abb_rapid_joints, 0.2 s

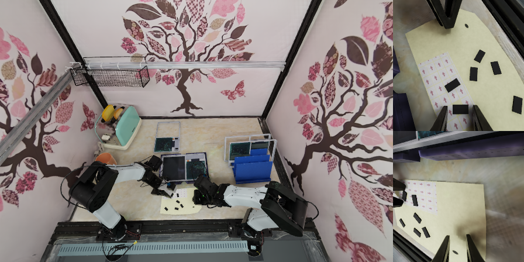R joints 56 78 26 -8 -9 57, 135 -52 20, 15 50 -85, 8 -87 -49, 19. L joints -29 98 41 -28 42 82, 169 81 16, -27 -61 -74, -92 39 1, 29. Camera -127 -62 892, 64 0 -77, -2 -100 -1
T_ROB_R: MoveAbsJ [56.2,77.6,26.0,-7.8,-9.0,57.0], vmax, fine, tool0;
T_ROB_R: g_MoveTo 19.4;
T_ROB_L: MoveAbsJ [-28.6,97.9,41.1,-28.3,42.4,81.6], vmax, fine, tool0;
T_ROB_L: g_MoveTo 29.3;

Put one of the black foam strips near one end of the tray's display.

T_ROB_R: MoveAbsJ [56.0,78.6,25.7,-5.4,-9.0,56.8], vmax, fine, tool0;
T_ROB_R: g_MoveTo 18.3;
T_ROB_L: MoveAbsJ [-28.8,98.7,41.8,-29.2,41.6,82.0], vmax, fine, tool0;
T_ROB_L: g_MoveTo 27.2;
